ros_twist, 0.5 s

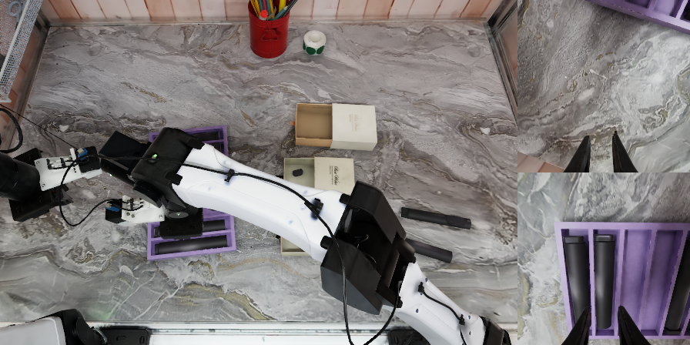R 212 149 62, -2 12 -99, 99 11 -1, 28. L 251 363 94, 15 -12 -98, -91 -41 -8, 22. Camera 29 8 693, 40 1 -92, 0 -100 -1

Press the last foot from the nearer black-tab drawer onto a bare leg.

right_twist: {linear: {x: 0.002, y: -0.097, z: 0.018}, angular: {x: -0.04, y: 0.01, z: -0.72}}
right_gripper: {position: 0.027}
left_twist: {linear: {x: 0.014, y: -0.086, z: -0.004}, angular: {x: 0.01, y: 0.01, z: -0.04}}
left_gripper: {position: 0.021}
